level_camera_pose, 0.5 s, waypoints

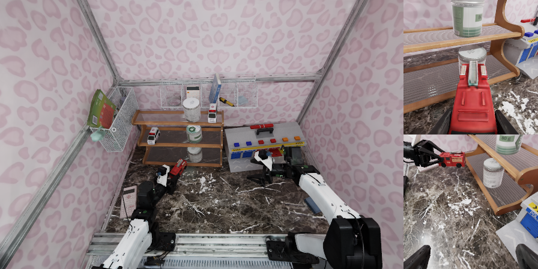R 196 696 401, -85 42 31, 37 7 93, 88. L -179 751 418, 46 20 86, 88 -3 -46, 42. Camera 898, -4 74 67, 100 5 0
R549674350415542531537507593088 L455688354546520586588497454042

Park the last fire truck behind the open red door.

R534676341405529510511504599089 L467680351572513568569501427000
